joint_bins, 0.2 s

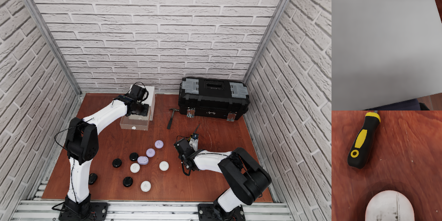R joints 36 89 32 -7 29 46, 288 -198 17, 58 -17 -79, -29 -96 0, 61. L joints -26 122 103 -39 -6 -11, 496 80 124, 52 -16 -84, -23 -97 4, 42. Camera -116 -48 884, 63 -1 -78, 1 -100 1

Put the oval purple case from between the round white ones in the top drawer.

128 128 128 128 128 128 177 128 128 128 128 128 128 95
